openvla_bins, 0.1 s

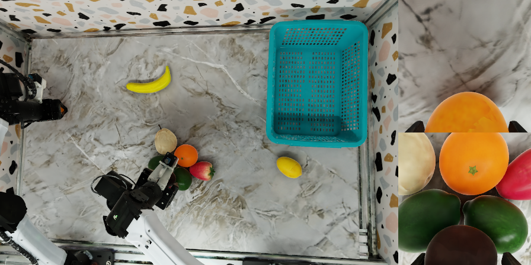R -100 139 783, 25 -18 95, 85 50 -13, 63. L -492 -72 898, 10 -7 99, 99 -12 -10, 74. Camera 854, -12 -7 -99

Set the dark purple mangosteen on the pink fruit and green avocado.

128 128 128 128 128 128 174 128 128 128 128 128 128 162
